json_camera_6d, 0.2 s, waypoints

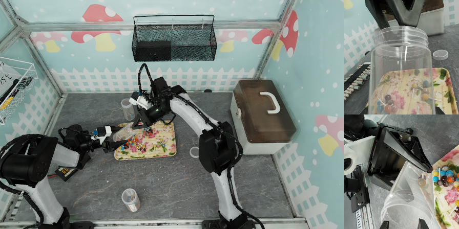R -147 47 809, -79 52 33, 30 -14 94, 23. L -212 89 856, 94 -22 26, 31 88 -36, 55. Camera 864, 1 -63 -78
{"right": {"position": [-0.147, 0.047, 0.809], "rotation": [-0.535, -0.844, 0.046, 0.302, -0.139, 0.943], "gripper": 0.023}, "left": {"position": [-0.212, 0.089, 0.856], "rotation": [0.147, -0.422, -0.895, 0.309, 0.879, -0.364], "gripper": 0.055}}

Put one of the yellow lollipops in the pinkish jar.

{"right": {"position": [-0.140, 0.040, 0.803], "rotation": [-0.531, -0.847, 0.038, 0.303, -0.148, 0.941], "gripper": 0.022}, "left": {"position": [-0.212, 0.089, 0.856], "rotation": [0.147, -0.422, -0.895, 0.308, 0.879, -0.364], "gripper": 0.015}}
